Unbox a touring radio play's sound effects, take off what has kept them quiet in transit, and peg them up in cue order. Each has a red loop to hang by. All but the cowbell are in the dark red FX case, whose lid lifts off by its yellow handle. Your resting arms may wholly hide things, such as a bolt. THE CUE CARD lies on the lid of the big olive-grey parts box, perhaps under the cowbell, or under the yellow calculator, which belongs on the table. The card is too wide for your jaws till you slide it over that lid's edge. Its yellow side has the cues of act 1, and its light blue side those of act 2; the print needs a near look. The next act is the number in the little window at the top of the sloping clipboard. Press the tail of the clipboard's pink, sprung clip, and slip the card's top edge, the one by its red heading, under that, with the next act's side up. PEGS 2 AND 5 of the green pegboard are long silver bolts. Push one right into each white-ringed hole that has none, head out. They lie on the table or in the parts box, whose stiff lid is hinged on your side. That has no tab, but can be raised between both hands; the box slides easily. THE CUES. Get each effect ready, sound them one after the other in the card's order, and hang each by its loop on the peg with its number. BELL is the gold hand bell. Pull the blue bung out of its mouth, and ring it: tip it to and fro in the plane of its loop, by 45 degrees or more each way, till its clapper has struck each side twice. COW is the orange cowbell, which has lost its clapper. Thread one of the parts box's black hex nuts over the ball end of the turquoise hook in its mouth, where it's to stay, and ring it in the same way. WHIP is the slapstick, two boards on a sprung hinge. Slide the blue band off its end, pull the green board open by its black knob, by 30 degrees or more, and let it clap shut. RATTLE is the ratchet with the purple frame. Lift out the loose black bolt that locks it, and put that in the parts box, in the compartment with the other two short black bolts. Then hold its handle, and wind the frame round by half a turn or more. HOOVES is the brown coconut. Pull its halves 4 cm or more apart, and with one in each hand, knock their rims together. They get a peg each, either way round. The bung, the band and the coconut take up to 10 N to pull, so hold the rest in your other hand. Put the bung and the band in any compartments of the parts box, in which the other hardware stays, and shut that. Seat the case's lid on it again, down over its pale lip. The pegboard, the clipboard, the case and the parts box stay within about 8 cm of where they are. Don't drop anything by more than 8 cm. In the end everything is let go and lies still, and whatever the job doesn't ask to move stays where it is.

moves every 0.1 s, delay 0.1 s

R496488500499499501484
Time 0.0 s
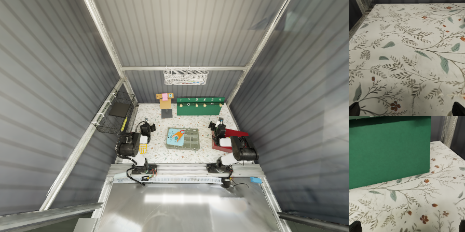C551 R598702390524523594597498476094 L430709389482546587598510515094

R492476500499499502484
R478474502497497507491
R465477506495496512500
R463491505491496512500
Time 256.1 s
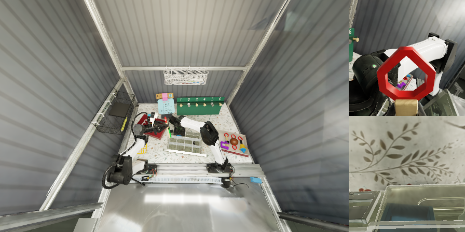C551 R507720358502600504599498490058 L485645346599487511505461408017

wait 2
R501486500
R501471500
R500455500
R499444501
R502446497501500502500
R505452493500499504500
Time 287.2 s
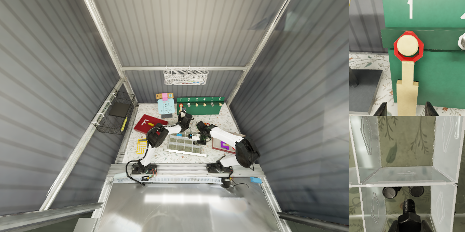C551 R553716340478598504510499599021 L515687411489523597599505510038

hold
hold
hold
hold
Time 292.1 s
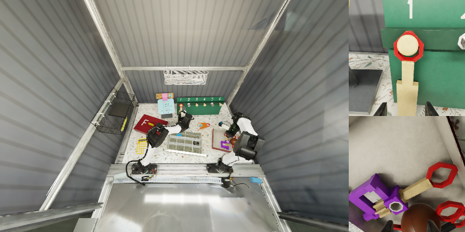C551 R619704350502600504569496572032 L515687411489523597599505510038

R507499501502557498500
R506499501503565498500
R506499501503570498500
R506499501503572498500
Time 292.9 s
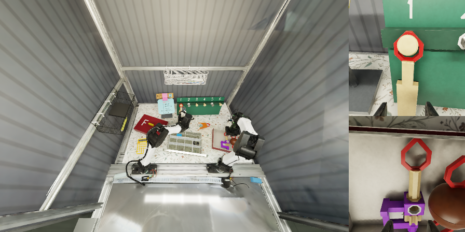C551 R616704350507600504598494483032 L515687411489523597599505510038

R506499501499505499500
R506499501499503499500
R505499501
R504499500
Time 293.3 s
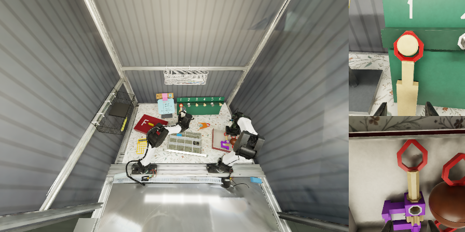C551 R617704350508600504597493478032 L515687411489523597599505510038

R502499499
hold
hold
hold
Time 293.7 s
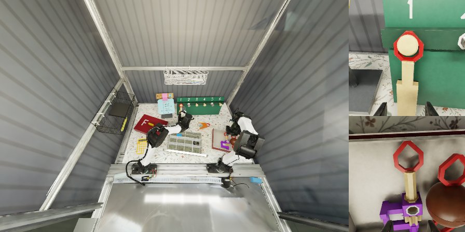C551 R617704350508600503597493478032 L515687411489523597599505510038

hold
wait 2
R501512502499498500500
R502523503498496500500
R503532503499496500500
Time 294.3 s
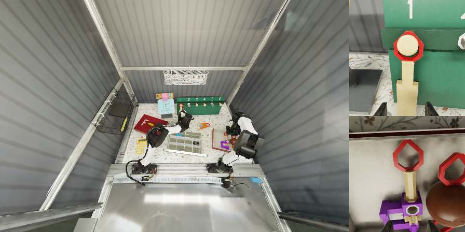C551 R618704350508600502597493478032 L515687411489523597599505510038

R502535501499496500500
R501528501500497500500
R502523502
R502520502
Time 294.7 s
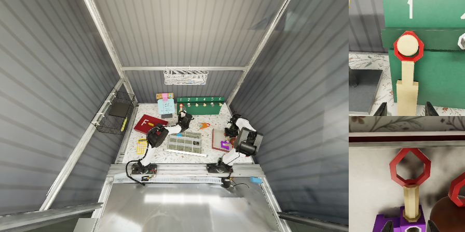C551 R618713350507600500598493481032 L515687411489523597599505510038

R501519499
R500516499
R500515499
R500514498
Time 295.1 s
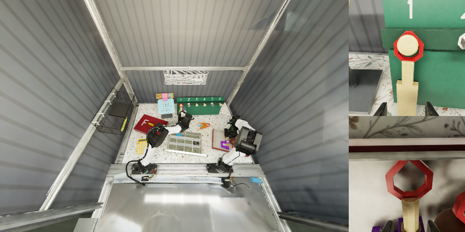C551 R619717351508600501598493481032 L515687411489523597599505510038

R499516497
R499516496
R499515497
R499511497
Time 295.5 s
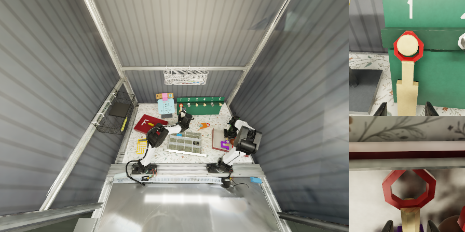C551 R619719351508600501598493481032 L515687411489523597599505510038

R498509497
R498507497
R498507496
R497507495
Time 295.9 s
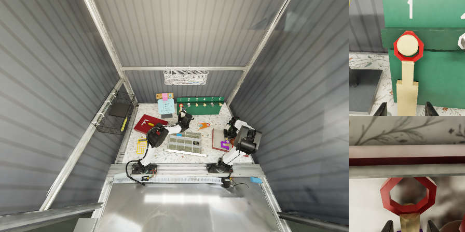C551 R619720352508600502598492481032 L515687411489523597599505510038

R497507495
R498505496499499501468
R499502499500499500468
R499501500500500500484
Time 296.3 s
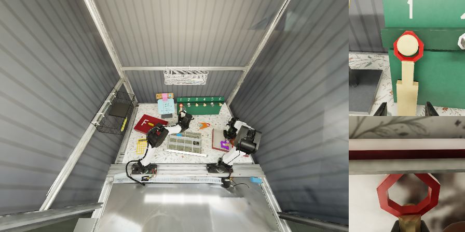C551 R619722350508600501598492482017 L515687411489523597599505510038

R499501500500500500484
R499501500500500500484
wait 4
R499490500 L504493487501504498508
R499478499 L508486474502507496508
R500473500 L509481470503508495500
R500463500 L514462467507511490500
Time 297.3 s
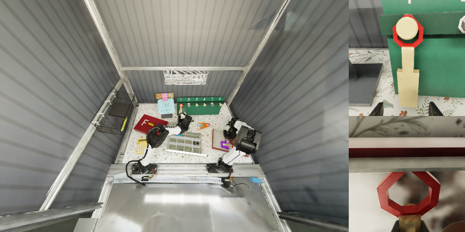C551 R619721349507600499598493482017 L516693405492526596599509506046

R501456503 L516450467509512486500
R501454502 L514451467509512486500
R494452505503502501490 L517455469510515485500
R487451508503503502490 L520460469510518484500
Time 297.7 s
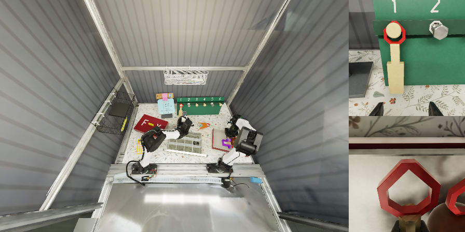C551 R620712351508600501598492482017 L520684394506521598600499494046

R477455516504504504490 L520466476509518484500
R469460522506505506490 L520467483509517485500
R466466523506507507490 L519467489509516485500
R465469524506509508490 L518469491510516485500
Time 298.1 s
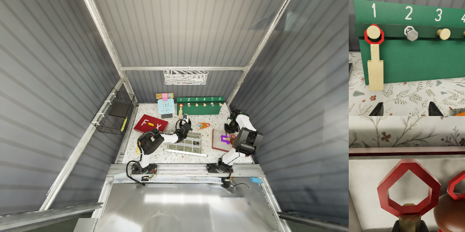C551 R613702358505600505598496480017 L526682387524516596597489477046

R465471526506510508490 L517471492510516486500
R465472528506510508490 L518471493510517486500
R465473528506510509490 L517474494509517486500
R465472529507510509490 L516478495509516487500
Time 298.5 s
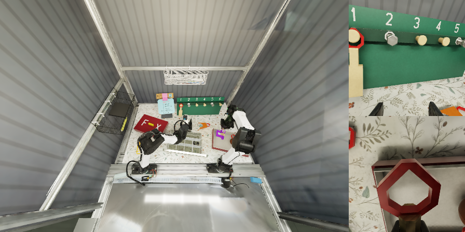C551 R602696367500599511596503473017 L531679385539507592591480463046

R465472529507510509490 L516482496508516488500
R464471530507510509490 L516486494508516488500
R464471530507510509490 L516488493507516489500
R465471530508510509490 L515488491507516489500
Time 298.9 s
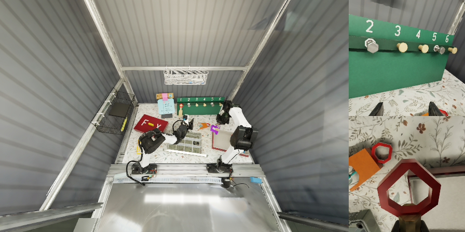C551 R593692376495599516594510468017 L535677384550499587584475451046

R465471530508510509490 L513485491507514489500
R465470531508510509490 L511484491506512490500
R464470531508509509490 L509485491506511491500
R464469532509509509490 L506487493496510481500
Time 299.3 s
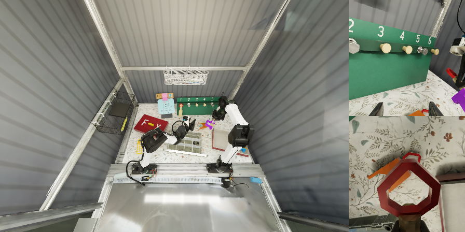C551 R583686385491597522591517461017 L539676381560492580575471441046

R464469531509509509490 L503490496485510471500
R465468532509509509490 L500492498477509463500
R466468531509509509490 L499492499473509460500
R469470528508508509490 L499493500473509461500
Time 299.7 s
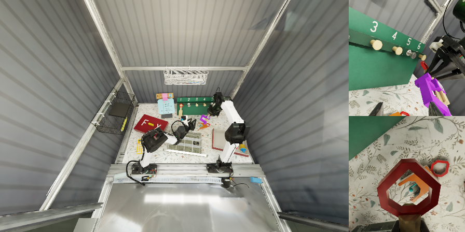C551 R572681394487595529586525456017 L540674380563488577561446442046

R473472523507507508490 L499494500476508465500
R477474519506506507490 L499494500479507469500
R482477514506505506490 L499494500485506476500
R484478512506504506490 L499494500485506477500
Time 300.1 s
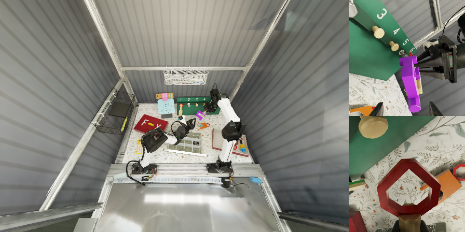C551 R565677402485593533582531452017 L540674380562487577537418456046

R486479511506503505490 L499494500486505478500
R486478512506502505490 L499494500486505479500
R486479512506501505490 L499494500488505480500
R486479510506501504490 L499494501488505481500
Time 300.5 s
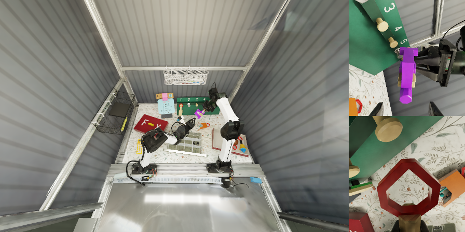C551 R562676404484592535580533450017 L540673380562487577519407469046

R487479510506501504490 L499494500489505482500
R487479510507501504490 L499494501489504482500
R489479509506501504490 L499494501492503486500
R491481507506501504490 L499494501482506473500
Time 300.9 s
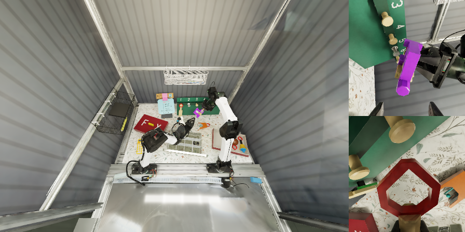C551 R560675406483592536579534449017 L540673380562486577501402481046

R492481506506500503490 L499494501471509459500
R493482505506500503490 L499494501475508465500
R493482505506500503490 L499494501484505476500
R493482505506500503490 L499494501493503487500
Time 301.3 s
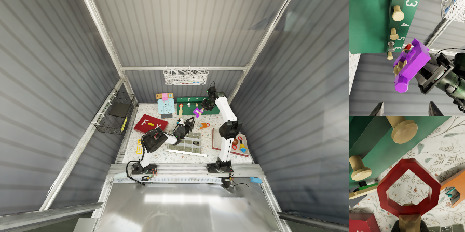C551 R560675406483592536578535448017 L539673380561486578472404505046

R494483505506499503490 L498494501497502492500
R495486504505499502490 L499494501500502495500
R498491502503500501490 L499494501501501496500
R499493502 L499495500501501497500
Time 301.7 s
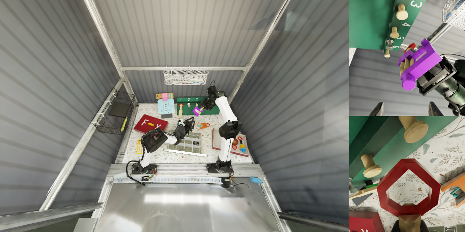C551 R558672407481590539578538450017 L539673380561486578468406508046

R499495501 L499496500
R500497501 L500497500
hold
hold
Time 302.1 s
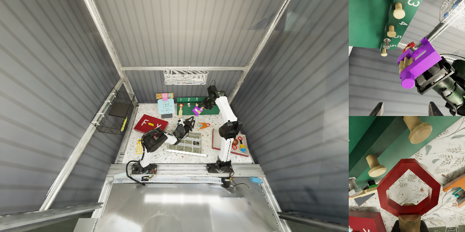C551 R558671408481590540578539450017 L539672381562484577465407508046

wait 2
L505498506501500501500
L509497511502500501500
L509496511
L511493512
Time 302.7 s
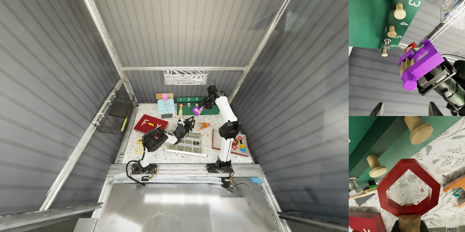C551 R558671408481590540577539450017 L540672383562483577465407507046

L511492511502501501500
L512492512502501502500
L509496510502501503500
L508499509501500503500
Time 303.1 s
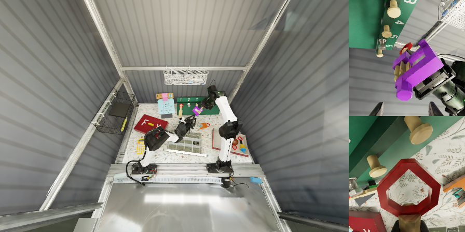C551 R558671408481590540577539450017 L542670385562480576464407506046

L509499508501500503500
L510498508501500503500
L510497509501500503500
L509497509
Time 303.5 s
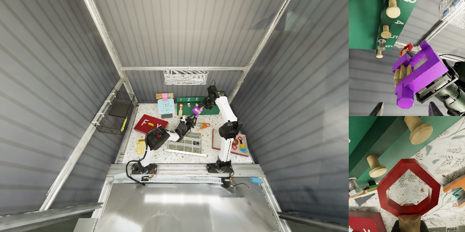C551 R558671408481590540577539450017 L544670387562480576464407505046

L507499507
L505500505
L504500504
L504499503
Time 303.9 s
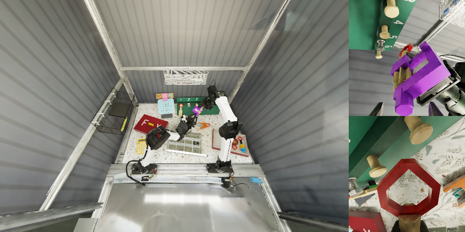C551 R558671408481590540577539450017 L545669388562480575465407504046

L504499503
L504499503
L503499503500500502495
L502500502500500502495
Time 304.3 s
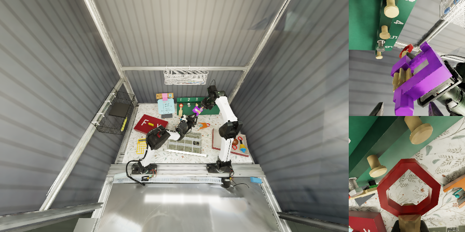C551 R558671408481590540577539450017 L546669389563480575466406504045

L501501501500500501490
L500501500500500500490
L500500500500500500490
L500499500500500500490
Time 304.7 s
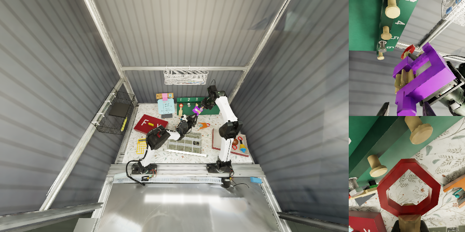C551 R558671408481589540577539450017 L546670389563482576467406504032

L500499500500500499490
L499498500500500499490
L499498500500500499490
L499498500500500499490
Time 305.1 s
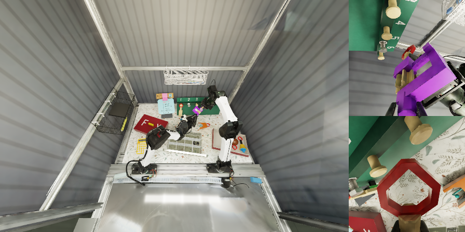C551 R558671408481590540578539450017 L546670389563482576467406505019

L499499499500500499491
L499499499500500499495
L500499499500500499495
L500499499500500499495
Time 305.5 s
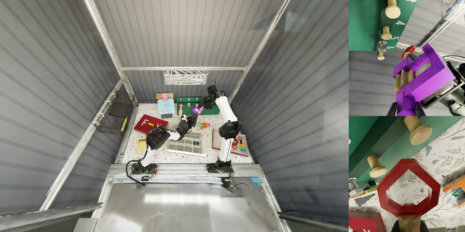C551 R558671408481590540578539450017 L546670389563482576467406504017

L500499499500500500505
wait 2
L499499499514496516500
L500499499528492533500
L500499499540488547500
L500499499546486554500
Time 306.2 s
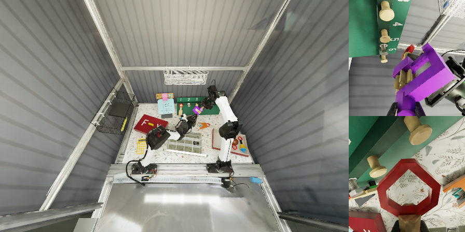C551 R558671408481589540577539450017 L546670389563482575488402487017

L500499499550485558500
L500499499551485560500
L500499499552484562500
L500499499552484562500
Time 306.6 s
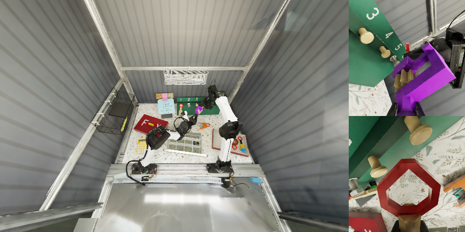C551 R558670408481589541577539450017 L546670389564482575535420451017

L501499498553484562500
L501500498553485562500
L501499498553485563500
L501499498552485562500
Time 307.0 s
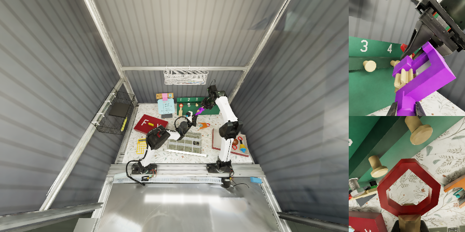C551 R558670408481589541577539450017 L546671389564484575573482434017

L501499498552485562500
L501499498552485562500
L501499498552485562500
L502499498552485562500
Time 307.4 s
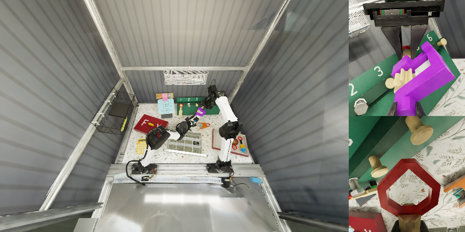C551 R558670408481589541577539450017 L546671390564485576569555453017

L502499497552485562500
L502499497552485562500
L502500497552485562500
L502500497551485562500
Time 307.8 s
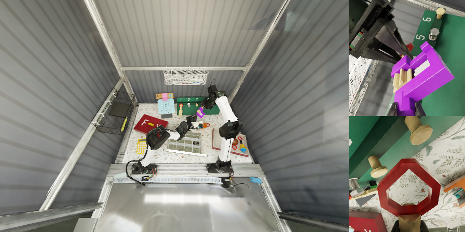C551 R558670408481589541577539450017 L545671390562485577517598505017

L502500497537490545500
L502501497523494528500
L502501497512498515500
L502501497506499508500
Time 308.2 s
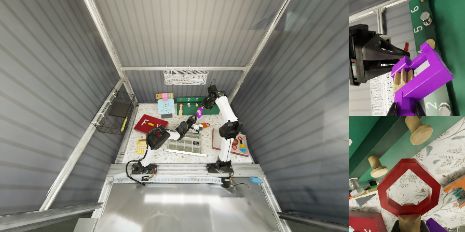C551 R558670408481589541577539450017 L545671390561485577482593532017

L502501498503500504500
L502501498
L502501498
L502501498
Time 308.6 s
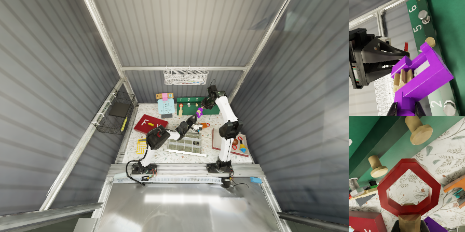C551 R558670408481589541577539450017 L545671390561485577477590536017

L501501498
hold
L500501499499501500527
L501501499499501500527
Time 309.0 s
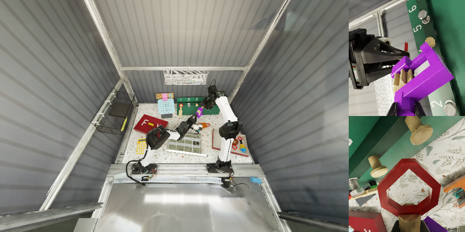C551 R558670408481589541578539450017 L545671390562485577477590536022

L500501500499500500517
hold
R500499502
R500499502 L498501501
R500499502 L499501501
R500499502
R500499502 L490503490
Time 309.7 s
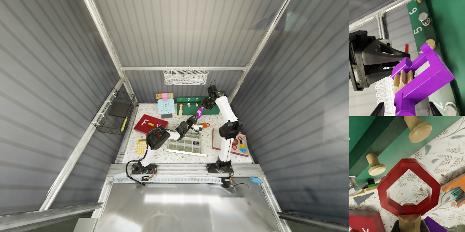C551 R558671407481590540578538451017 L545671390562485577477590536044

R500499502 L481506479
R500499502 L477499471497501497500
R500499502 L479481469495503492500
R501499502 L485461473492505486500
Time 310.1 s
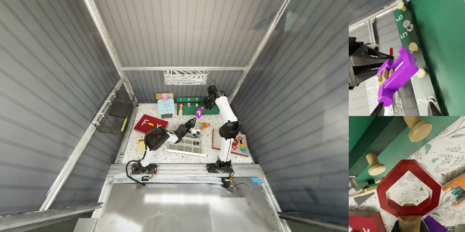C551 R558671407481590540578538450016 L541679384564494577473591530044

R501499502 L489453475488507483500
R501499502 L492456478483509483500
R501499502 L494467479479510485500
R495502503506498496490 L497475480477512488500
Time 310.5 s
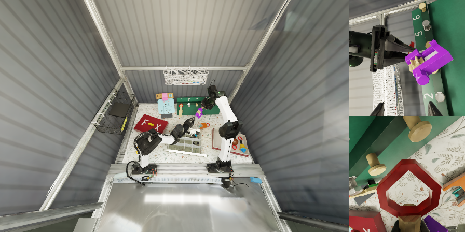C551 R558671407481590540578539450017 L537666377566491574489597521044

R489505504511496492490 L498479481476513489500
R482506503515493488490 L498480480476513489500
R478496504521491485490 L498478480476513489500
R479487509526491484490 L499475478476513488500
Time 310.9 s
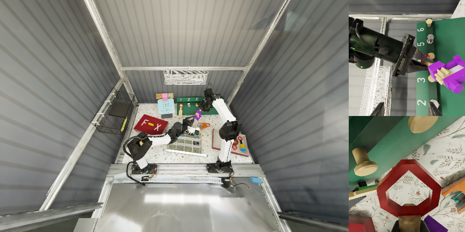C551 R554678406486590541582534455017 L536659371573498568503600500044

R482485512529492483490 L499472476476513488500
R484487515529493483490 L499470472477513487500
R484488516528493483490 L498469468477513486500
R484487517528493483490 L498474461478513486500
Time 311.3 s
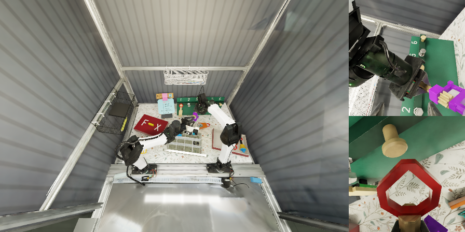C551 R546682407493582557592528471017 L534653364580505560512596476044

R485485516529493483490 L499478455478513486500
R491480514524496488490 L500485464484510490500
R492477514523496489490 L498494463484509492500
R492475514524497489490 L497502462484508493500
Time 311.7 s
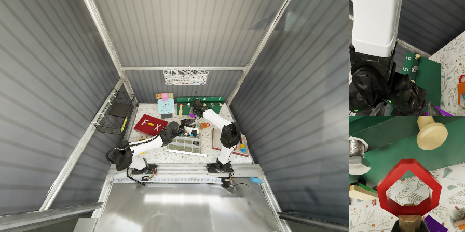C551 R541687409498572570597518484017 L534646352586504550521588457044

R492479511522497489490 L496503462485507494500
R488482508523496488490 L496499460487506493500
R487481510524495488490 L496496466489504493500
R491479509522497490490 L495497476491502495500
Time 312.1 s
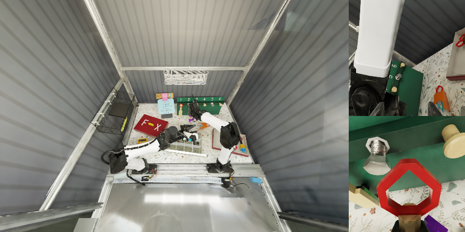C551 R537688411500561579599509493017 L534648339591506542522579443044

R491477510522497491490 L496498489494500497500
R491476512522498491490 L496497499497499498500
R493482514519499492490 L496498502
R495487515515500494490 L496498502
